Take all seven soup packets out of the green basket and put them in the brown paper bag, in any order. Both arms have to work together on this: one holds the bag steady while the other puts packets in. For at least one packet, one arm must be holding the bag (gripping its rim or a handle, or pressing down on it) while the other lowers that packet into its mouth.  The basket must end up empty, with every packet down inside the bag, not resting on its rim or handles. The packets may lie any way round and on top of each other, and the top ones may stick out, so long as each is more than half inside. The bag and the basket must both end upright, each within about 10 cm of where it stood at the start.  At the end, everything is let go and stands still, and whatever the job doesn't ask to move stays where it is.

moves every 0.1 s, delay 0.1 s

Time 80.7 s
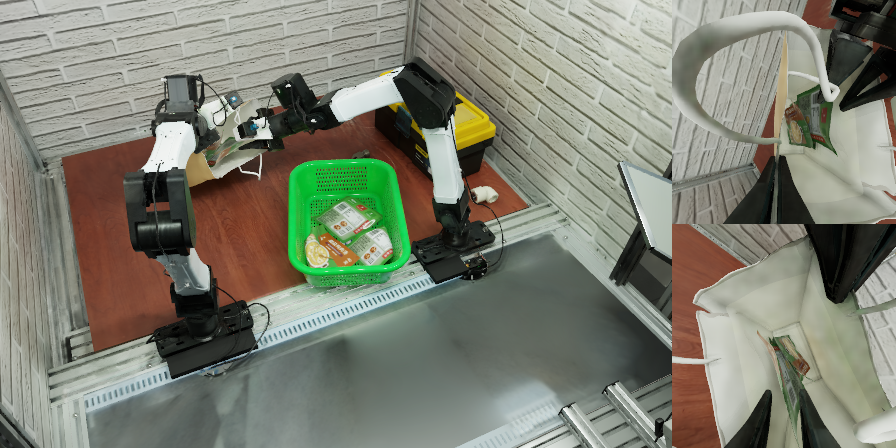C546 R443711527411545508471431566027 L426695520496558581554570453002

R542477479497501498509
R545486475494504495508
R532505481493504493500
R525523480487509488500
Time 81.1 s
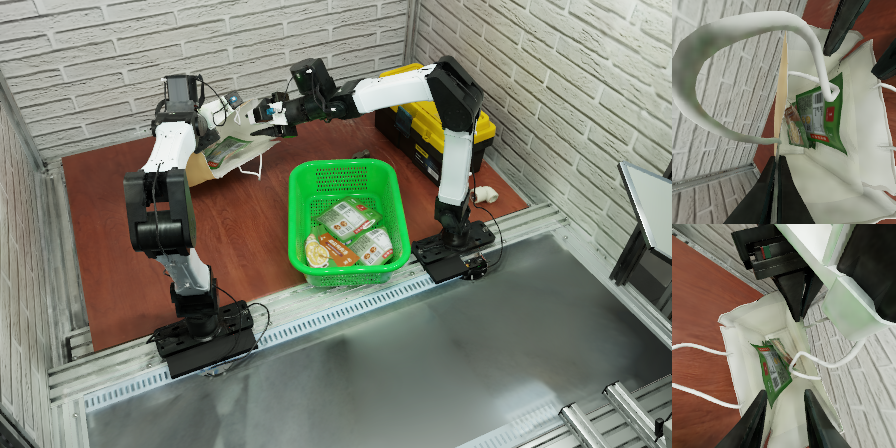C546 R453696524408538511478428565036 L426695520496558581554570453002

R521531476483513486500
R523532471479517485500
R526526471479520486500
R527523473478522486500
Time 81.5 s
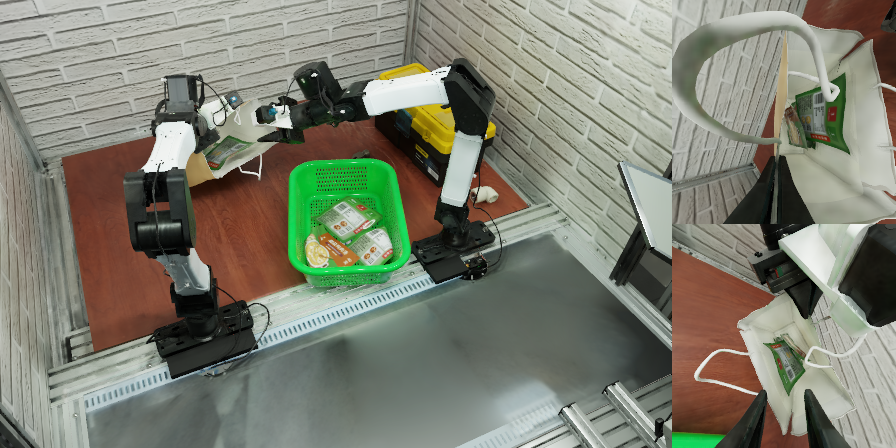C546 R457697516412545516482438576036 L426695520496558581554570453002

R528526475478523485500
R528528476478524484500
R528525477479525485500
R528521477480525487500
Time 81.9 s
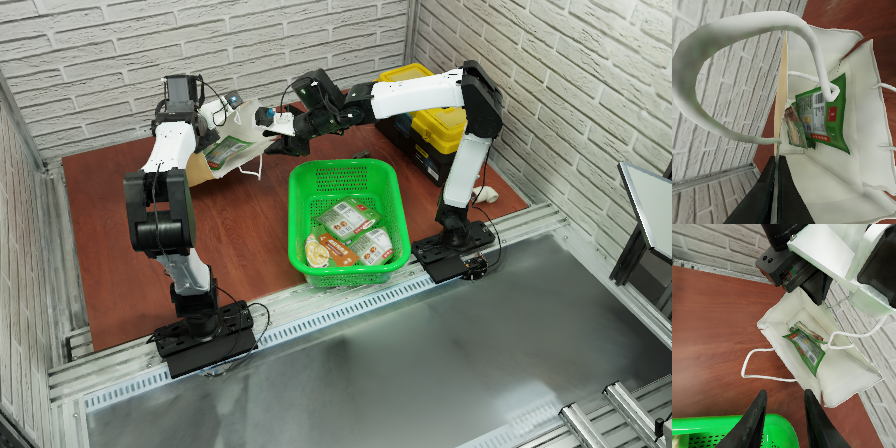C546 R463699507420556522493455589036 L426695520496558581554570453002

R529519477480525488500
R528520481481525488500
R526520484481525487500
R523520488481525487500
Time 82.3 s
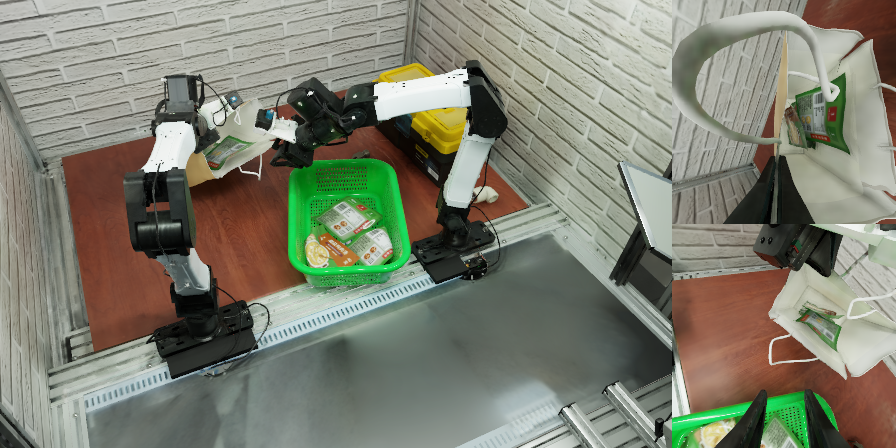C546 R467700499429566526510473596036 L426695520496558581554570453002

R521523489481525486500
R520529489481524484500
R521532488481523483500
R522531488482523483500
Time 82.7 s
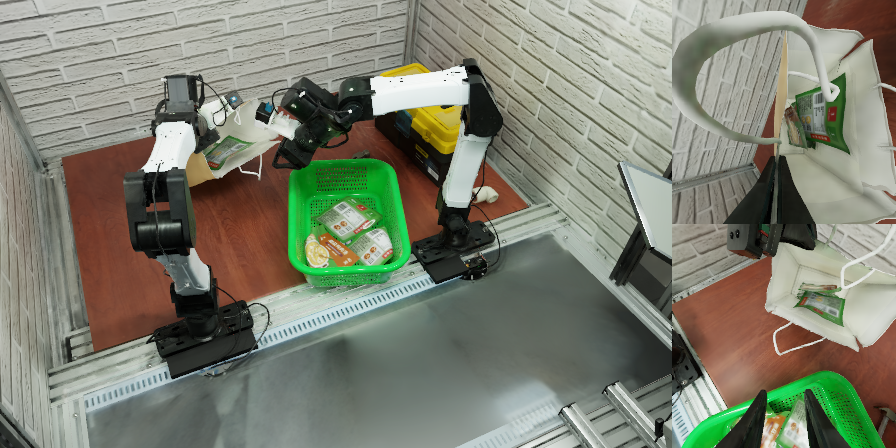C546 R470700496438574527531491595036 L426695520496558581554570453002

R522529487482523484500
R522528486482522484500
R522528486482522484500
R522528484481521483500
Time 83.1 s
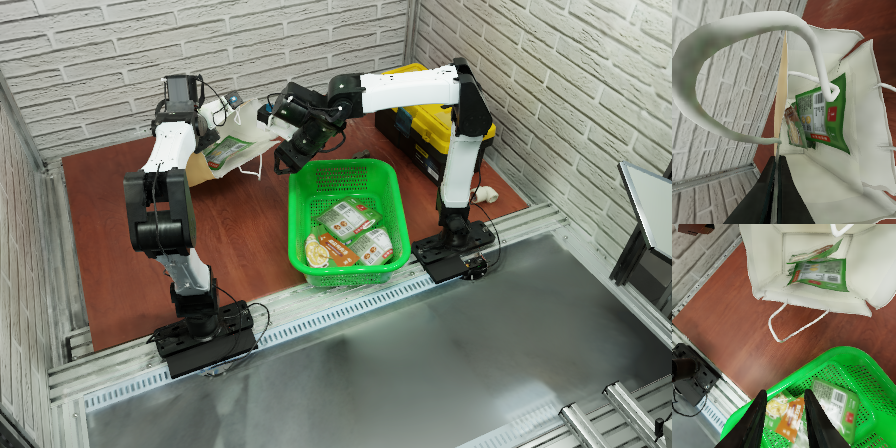C546 R472703493449582525551505586036 L426695520496558581554570453002

R523528483480521483500
R523528481480521483500
R524528481480521483500
R524528481480520483500
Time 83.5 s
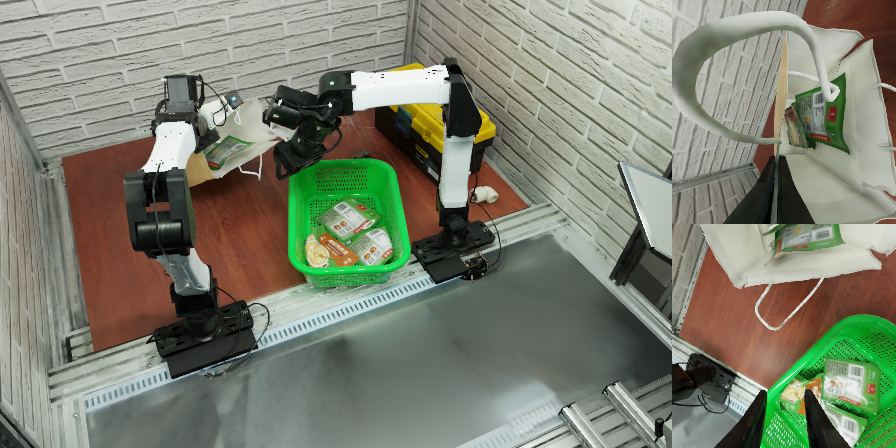C546 R474706490459590518569517571036 L426695520496558581554570453002

R524528481480520483500
R524527481480520483500
R523526483480521483500
R523525483480521483500
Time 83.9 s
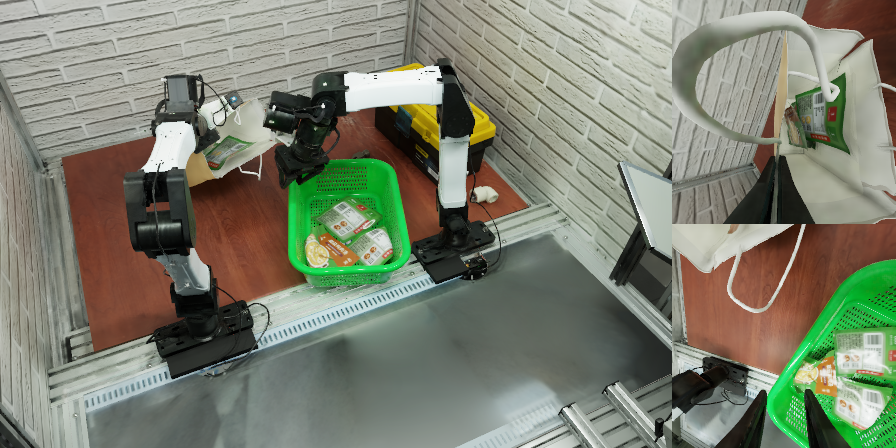C546 R477710485468594507582524552036 L426695520496558581554570453002

R523524484480521483500
R523524485480521483500
R522524486480521483500
R522524486480521483500
